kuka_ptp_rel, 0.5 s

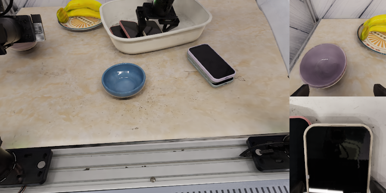R joints 28 141 115 -46 -7 16, 482 -40 25, 24 24 -94, 24 -95 -19, 86. L joints 3 85 25 33 -9 0, 383 352 110, 88 20 -44, 18 -98 -8, 87. Camera -155 14 410, 65 -2 -76, -5 -100 -2

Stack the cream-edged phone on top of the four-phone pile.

R: PTP_REL {A1 -0.16, A2 -0.66, A3 1.91, A4 -2.60, A5 -0.12, A6 -0.10}
R: GRIP(61.2)
